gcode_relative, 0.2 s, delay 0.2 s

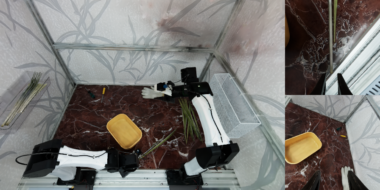R 336 -129 371, 29 81 -51, 90 -5 44, 44. L 56 26 48, 15 -20 -97, -80 -60 0, 21. Camera -109 -39 895, 64 -2 -77, 0 -100 3

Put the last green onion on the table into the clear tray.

T1 G91 G1 X0.4 Y0.8 Z1.6 A0.3 B-0.3 C0.2 S45.3
T2 G91 G1 X1.1 Y-0.8 Z-4.2 A0.0 B0.0 C0.2 S20.6
